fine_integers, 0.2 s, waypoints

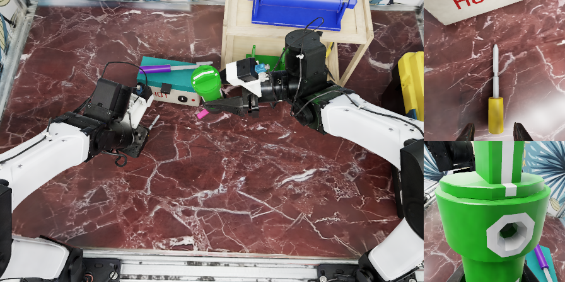R 322 25 214, -4 99 -15, 97 7 23, 40. L 304 194 46, 39 -19 -90, -44 -90 0, 37. Camera -49 19 822, 41 0 -91, 2 -100 1
32167,2509,21432,-11565,-15178,-12664,3988,30372,19350,4650,28945,-6706,6673,3719

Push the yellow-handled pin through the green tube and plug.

32166,2509,21431,-11570,-15176,-12657,0,30291,19227,2917,29016,-6708,6341,3760
